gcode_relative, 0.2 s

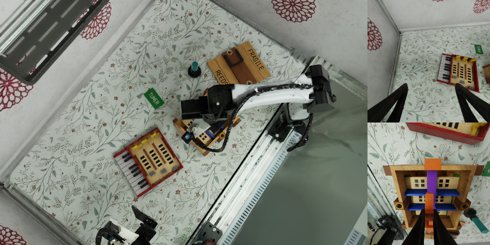R 250 -75 132, 0 6 -100, 98 -18 -1, 13. L 270 330 227, 76 -7 -64, -10 -100 -1, 89. Camera 219 106 985, 11 -15 -98, -81 -59 0

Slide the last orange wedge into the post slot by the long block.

T1 G91 G1 X3.7 Y8.4 Z-1.4 A0.1 B-0.1 C0.6 S0.0
T2 G91 G1 X0.0 Y0.0 Z0.0 A0.0 B0.0 C0.0 S89.4
